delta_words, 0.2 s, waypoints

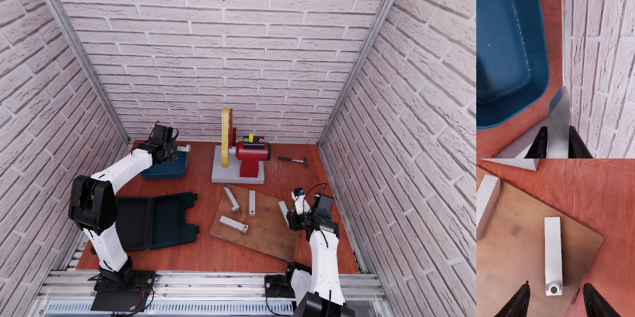R 258 775 359, -12 82 56, 98 0 22, 52. L -279 706 651, -3 68 73, 4 -73 68, 19. Camera 887, 3 76 65, 100 -3 0

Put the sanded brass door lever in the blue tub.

R left 2 down 6 near 1 ccw 1 L left 34 down 45 away 7 tipnear 14 ccw 2 tipleft 5 close 19
